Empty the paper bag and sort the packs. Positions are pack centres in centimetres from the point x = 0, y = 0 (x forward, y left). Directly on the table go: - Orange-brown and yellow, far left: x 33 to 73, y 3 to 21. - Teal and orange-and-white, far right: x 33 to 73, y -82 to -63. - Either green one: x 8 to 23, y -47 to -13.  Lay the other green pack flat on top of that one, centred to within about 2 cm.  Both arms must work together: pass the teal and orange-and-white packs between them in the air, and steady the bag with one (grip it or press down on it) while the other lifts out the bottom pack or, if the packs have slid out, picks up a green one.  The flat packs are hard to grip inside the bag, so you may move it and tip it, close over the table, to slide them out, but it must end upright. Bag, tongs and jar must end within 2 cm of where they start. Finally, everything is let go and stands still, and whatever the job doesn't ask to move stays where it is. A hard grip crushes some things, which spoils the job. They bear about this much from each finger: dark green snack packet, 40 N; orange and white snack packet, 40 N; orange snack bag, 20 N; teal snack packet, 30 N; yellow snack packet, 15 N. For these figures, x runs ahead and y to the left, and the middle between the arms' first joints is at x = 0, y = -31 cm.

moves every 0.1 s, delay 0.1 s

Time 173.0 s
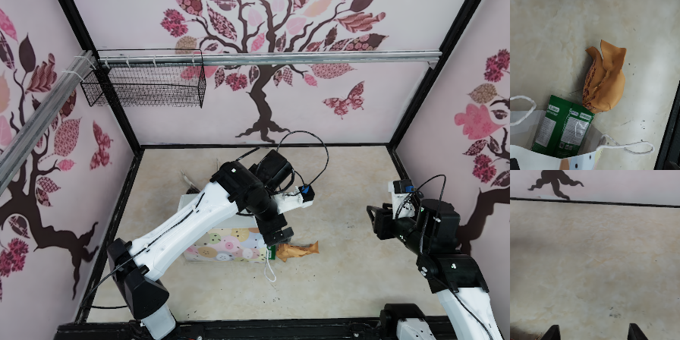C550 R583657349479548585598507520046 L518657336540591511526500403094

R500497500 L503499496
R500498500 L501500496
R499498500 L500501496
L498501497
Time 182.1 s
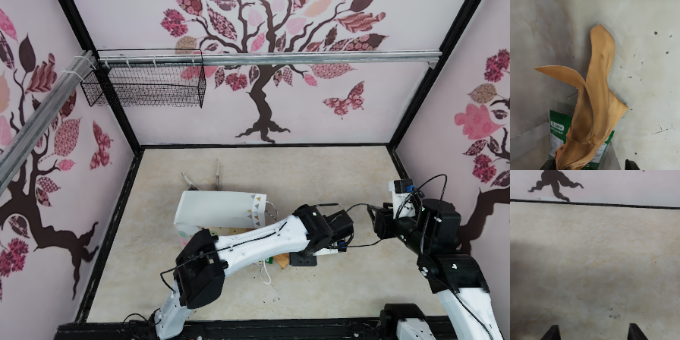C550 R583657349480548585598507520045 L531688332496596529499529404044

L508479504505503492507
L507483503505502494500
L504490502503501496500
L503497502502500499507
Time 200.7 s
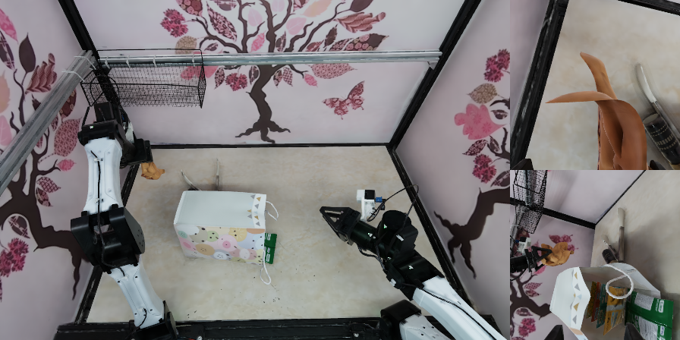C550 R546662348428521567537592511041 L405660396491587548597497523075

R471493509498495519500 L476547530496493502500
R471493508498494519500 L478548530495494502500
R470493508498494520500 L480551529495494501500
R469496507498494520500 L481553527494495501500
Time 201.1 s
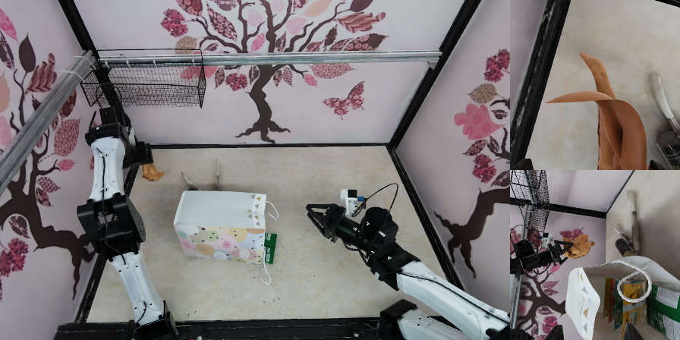C550 R536665352423516561523597503041 L401672403491590543597497526075

R471497503499494518500 L483549522494495501500
R470500499498493520500 L485545517494496501500
R469500497498493522500 L488542513493496501500
R475498496499494519500 L489534509494496501500
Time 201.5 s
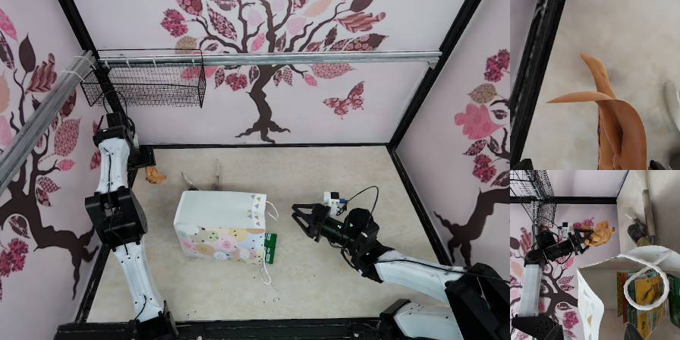C550 R527670354418511556510599496041 L399682408492592539596497527075

R477498490499493520500 L491538505492496501500
R476495486500492522500 L492544500488496499500
R481495486501493518500 L493541499488496500500
R491490489502496513500 L493536497490496500518
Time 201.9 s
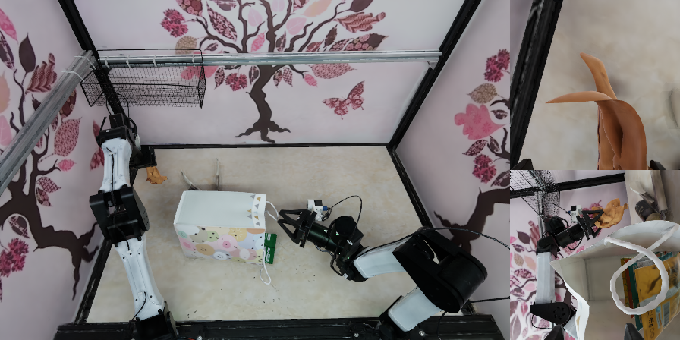C550 R516679352412502547495599486041 L397687412492592537596497527075

R501477494506499511500 L495529492491496500518
R503479496506500508500 L495523493493496501510
R502488496504500505500 L495523494493496501500
R502494497503500502500 L494523494493496501500
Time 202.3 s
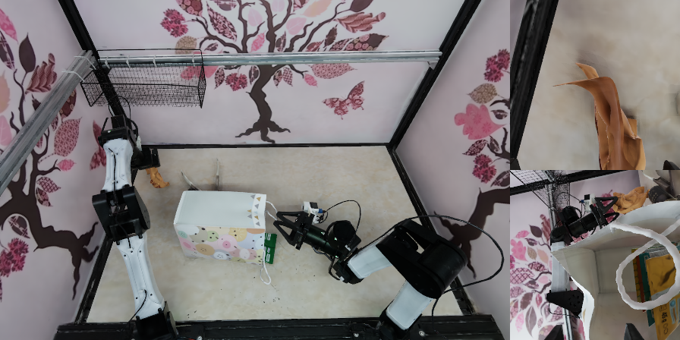C550 R515675351411493546486598487041 L397690412493593535596497527093

R502497497 L495522494493497501500
R501500498 L497519495494498500500
L498512497497499500500
L497489502504499502500
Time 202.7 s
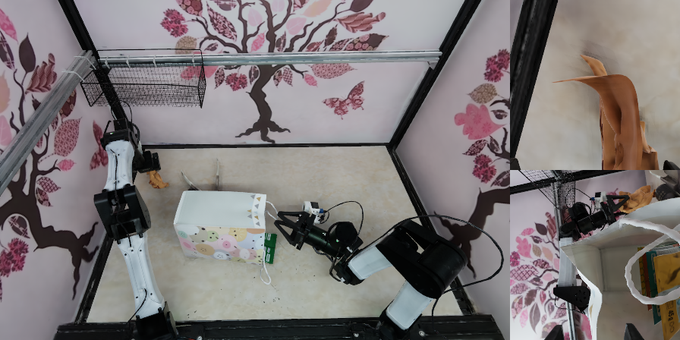C550 R515674350411491545484598489041 L396694411492595530596499530093

L496470506511500504500
L497470506511500504500
L498453503515500506500
L499439502519500507500
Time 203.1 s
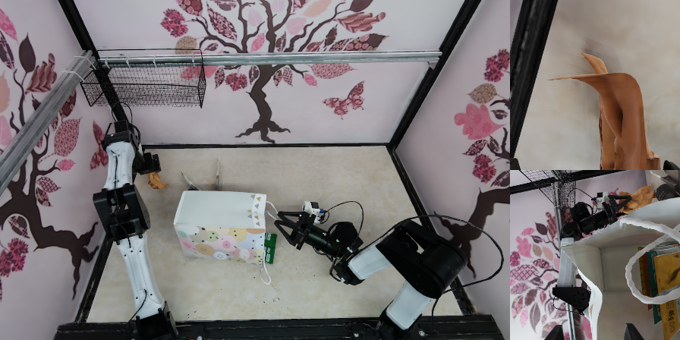C550 R515674350411491545484598489041 L396696410491595530595499530093

L500444501518500505500
L503444495517502505500
L506450487515503504500
L510456476513504503500
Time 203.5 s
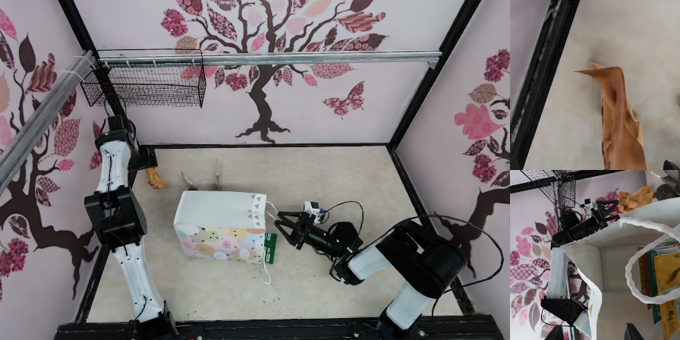C550 R515674350411491545485598489041 L396684407486591540595500531093

L507461485512504503500
L508459485513505503500
L510460482513506503500
L514463472512507502500
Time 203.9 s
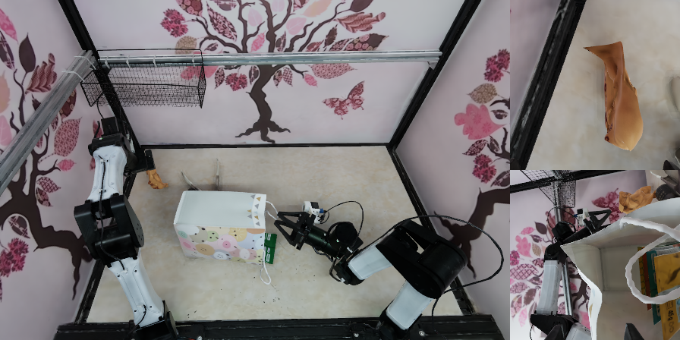C550 R515674350411491545485598489041 L398676399485588545595501531093

L512465481512507502500
L510456488515506504500
L510452491516506504500
L512450487515506504500
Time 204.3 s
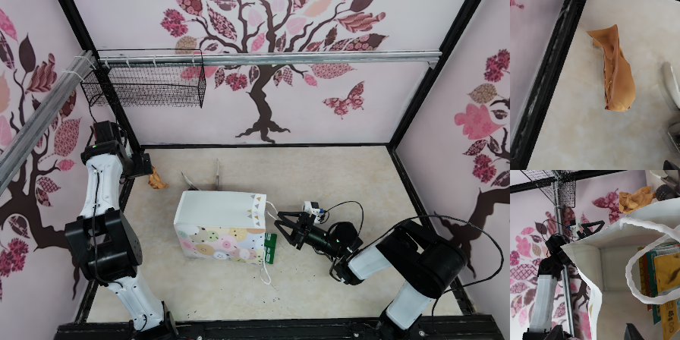C550 R515674350411491545485598489041 L400670391484586549596500529093

L511457491513505504500
L512456490514505504500
L514458487513505504500
L516455484514506504500
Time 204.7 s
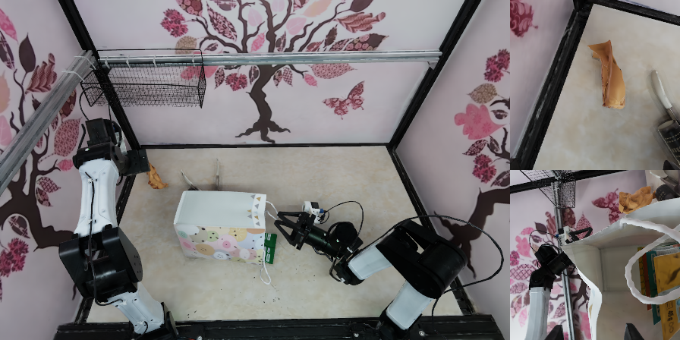C550 R515674350411491545485598489041 L402658386482580558596501529093

L514460489513506504500
L517459486512506504500
L520462483511507504500
L523461478511507504500
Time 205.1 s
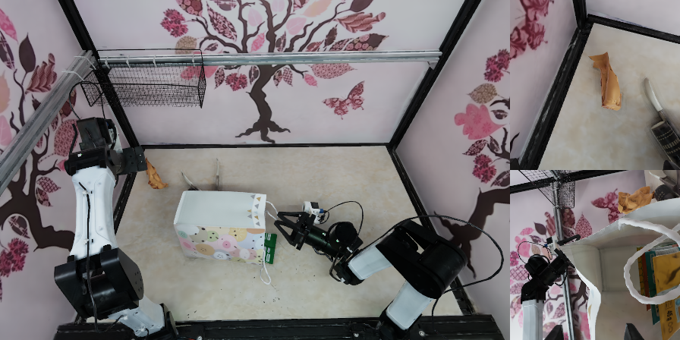C550 R515674350411492545485598489041 L404647381480573565596501529093

L521468482510507503500
L523468480510507503500
L525471478509507502500
L529471473508508502500
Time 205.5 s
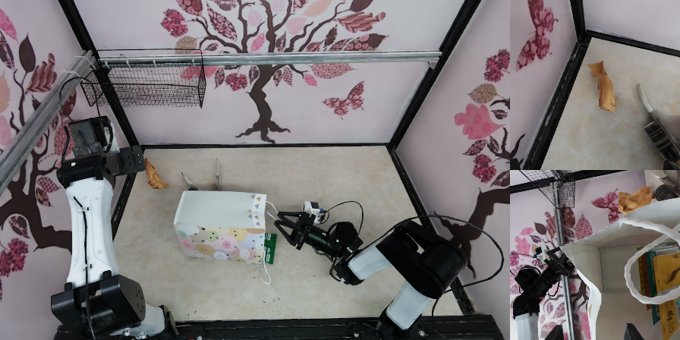C550 R515674350411491545485598489041 L408638374479567571596502527093

L524475479507507502500
L524476476507507502500
L526480474507507502500
L530479468507508502500
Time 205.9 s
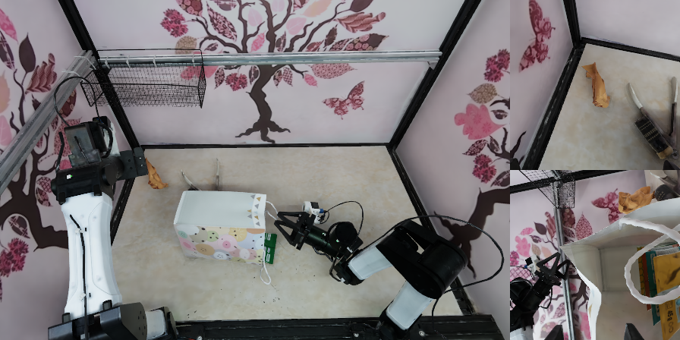C550 R515674350411491545485598489041 L414631367480563575597502524093

L524482475506507501500
L522483473506506501500
L523489471504507501500
L528490465503508500500
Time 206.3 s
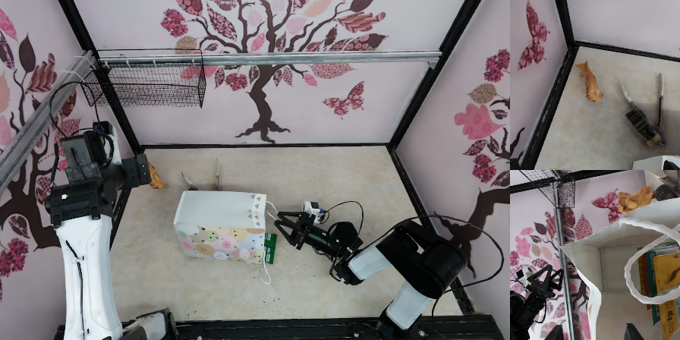C550 R515674350411491545485598489041 L420626358482560578598502520093

L522490472503506500500
L521494470502506500500
L521499469500506499500
L524501463500507499500
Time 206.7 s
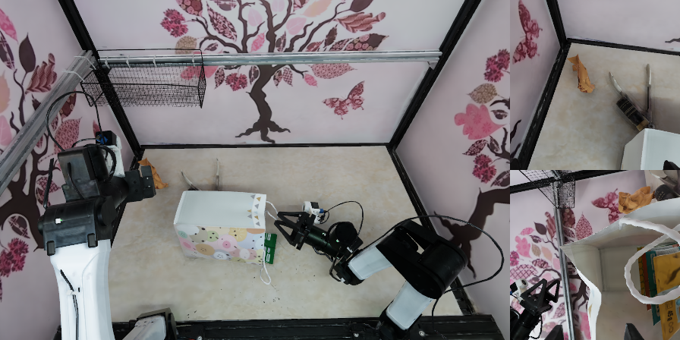C550 R515674350411491545485598489041 L426623348486559579599502515093

L519500470501506499500
L517505469499505499500
L516510467496505499500
L518514466494506498500
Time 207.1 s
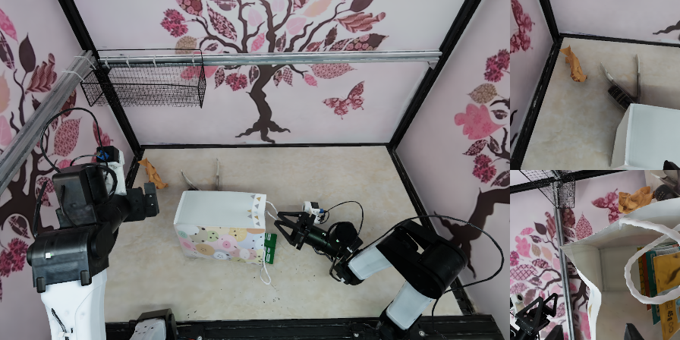C550 R515674350411491545485598489041 L432623337490559580599501511093

L514512471496505499500
L510512474496504499500
L508512478496504499500
L507511480496504499500
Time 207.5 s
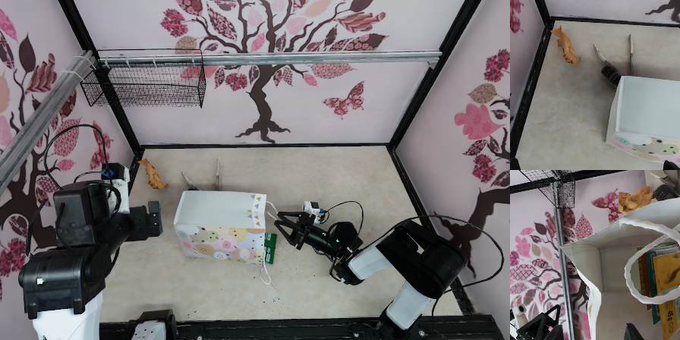C550 R515674350411491545485598489041 L435626328494564576600501507093

L507509482497504499500
L508508485498504500500
L508506488499505500500
L507505490499504500500
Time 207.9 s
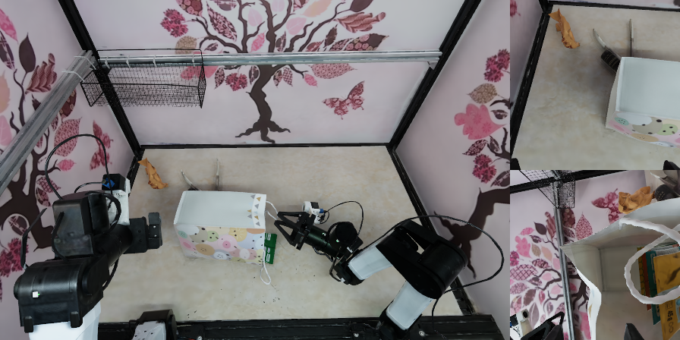C550 R515674350411491545485598489041 L436629322495568573600501506093

L504504491499503499500
L504504491
L505503491501503499500
L507501493502505500500
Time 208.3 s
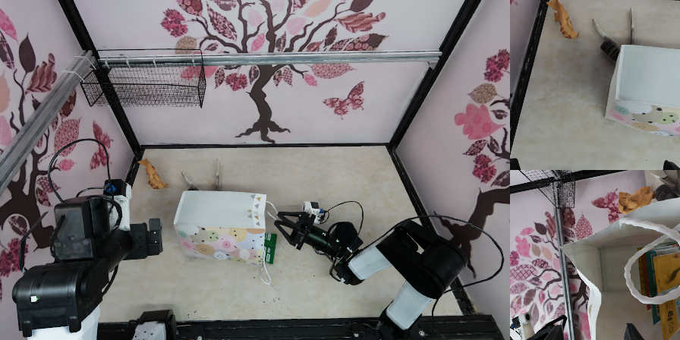C550 R515674350411491545485598489041 L436631320495571570600501507093

L507500497502505500500
L506500500502504500500
L505499501502504500500
L503499501502503500500
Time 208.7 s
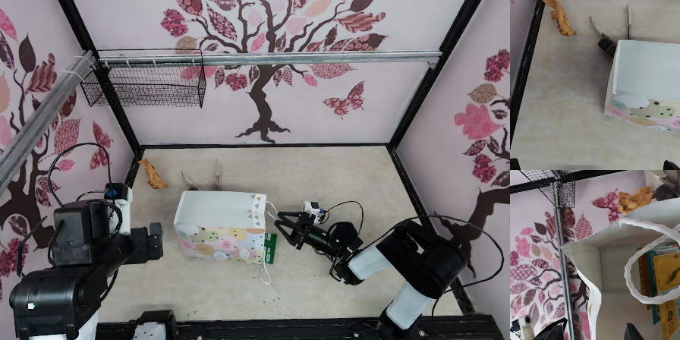C550 R515674350411491545485598489041 L437631318496571570600501505093

L503499501503502500500
L503499501503502500500
L503498502503502500500
L501496503503501500500
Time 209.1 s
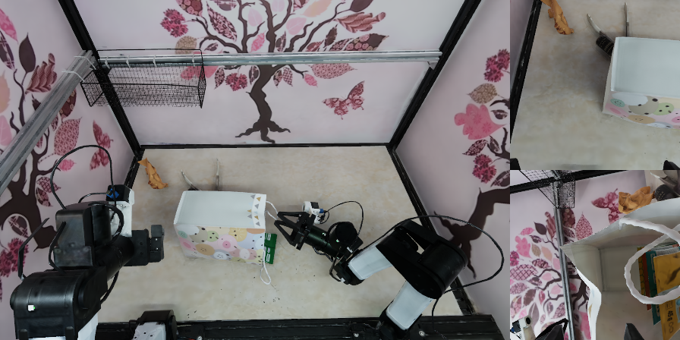C550 R515674350411491545485598489041 L438632317497572570600501503093

L500496504
L500497503
L501498502
hold
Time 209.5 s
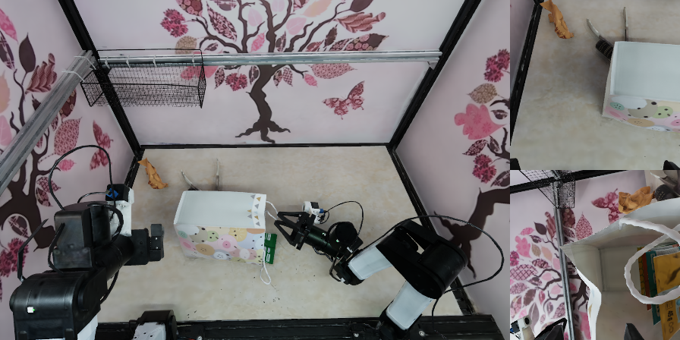C550 R515674350411491545485598489041 L438631318497570571600501503093

hold
hold
hold
R486499503
R473498506
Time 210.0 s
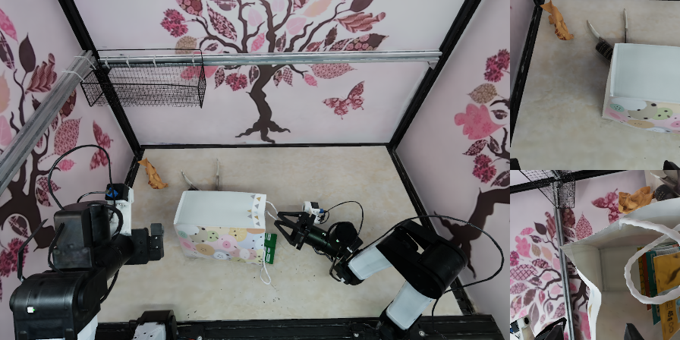C550 R515674350411491545485598489041 L438631318497570572600501503093

R473498508
R475502511499502499495
R479508512497503498495
R482508510498502498500
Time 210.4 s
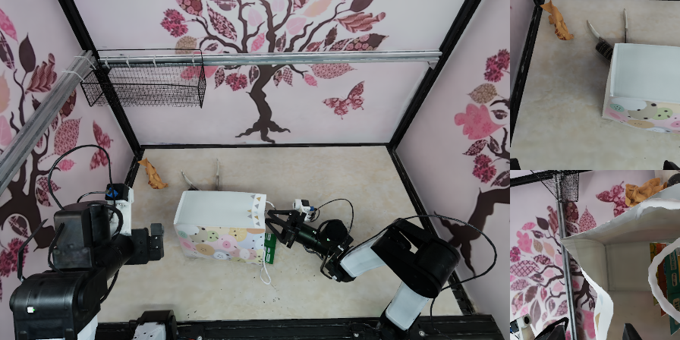C550 R507672350411489544483598490038 L438631318497570572600501503093

R482507509498502498500
R484507509499502498500
R483506508
R488506507
